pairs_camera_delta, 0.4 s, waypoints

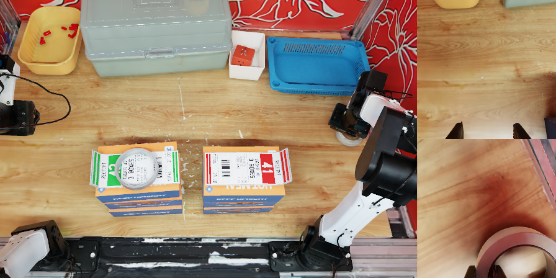R 386 -35 976, 12 17 98, 90 41 -18, 12. L -386 -48 705, -5 -10 99, 100 3 5, 40. Camera 852, 5 -47 -88

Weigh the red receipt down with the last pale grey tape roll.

R: position x=+0 y=-24 z=-53 rotation rx=+0.4 ry=+0.0 rz=-0.5 grip=-12 | L: position x=+0 y=+1 z=+0 rotation rx=+0.2 ry=+0.5 rz=+0.2
